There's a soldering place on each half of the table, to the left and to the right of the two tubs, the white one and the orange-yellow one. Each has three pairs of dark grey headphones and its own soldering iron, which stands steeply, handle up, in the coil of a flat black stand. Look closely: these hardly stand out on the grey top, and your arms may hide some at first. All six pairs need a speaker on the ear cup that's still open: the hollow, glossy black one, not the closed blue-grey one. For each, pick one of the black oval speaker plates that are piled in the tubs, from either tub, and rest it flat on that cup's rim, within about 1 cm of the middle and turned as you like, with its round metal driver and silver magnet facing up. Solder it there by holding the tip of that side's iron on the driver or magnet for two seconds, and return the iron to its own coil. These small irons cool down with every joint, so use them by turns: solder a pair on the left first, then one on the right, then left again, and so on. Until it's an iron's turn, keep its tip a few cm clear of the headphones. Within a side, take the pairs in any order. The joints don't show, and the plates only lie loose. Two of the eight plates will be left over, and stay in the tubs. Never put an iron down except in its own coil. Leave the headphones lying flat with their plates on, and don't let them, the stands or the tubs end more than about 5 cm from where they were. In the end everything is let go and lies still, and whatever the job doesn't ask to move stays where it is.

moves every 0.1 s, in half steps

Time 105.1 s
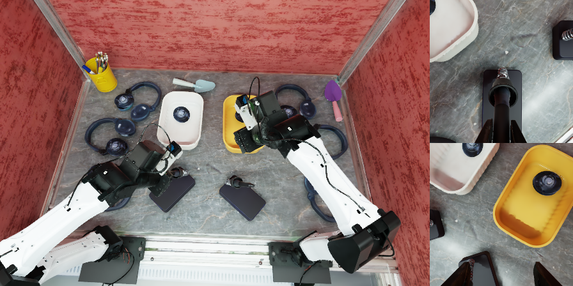C564 R528668340474587542586502550057 L470684314533587536574500433016

R522560662498534502500 L495494495498500502485
R525560661496536501500 L490490492
R527562657496536499500 L480476479
R528566655494536499500 L470460467
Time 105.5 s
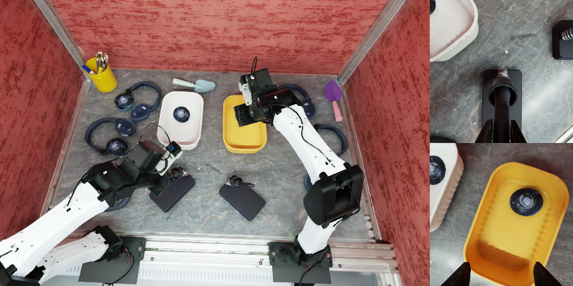C564 R532680369482588543594503533057 L470684313532588536574500433016

R528570635493532496500 L457438454502500500490
R528574618489528496500 L449422444
R523572581487522495500 L446414439505500497490
R521570554485516495500 L444414439505500497490
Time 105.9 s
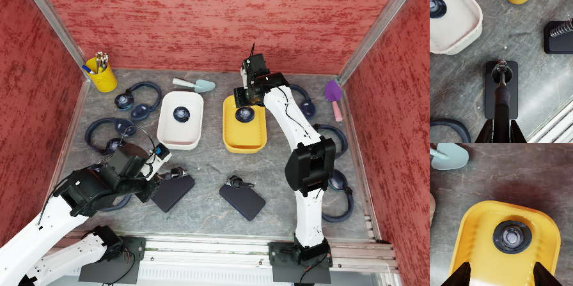C564 R534688388487589544598503522057 L465674308534586538574500433016

R518552520487512495500 L443416441504502499490
R515532507491508496500 L443414443504502499490
R515522499493506496500 L434420465501494504490
R515516499495504497500 L422432481500490508490
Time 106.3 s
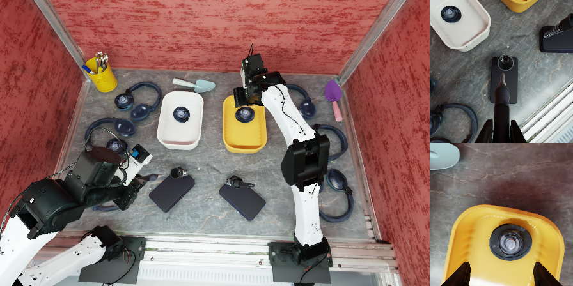C564 R534693390489590542598503519057 L455657302535583544577501436016

R513518499495504497500 L399460513495476515490
R513516499495504497500 L387486533492470519490
R515516499495504497500 L373520548485464521490
R513516499495504497500 L370536554483466521490
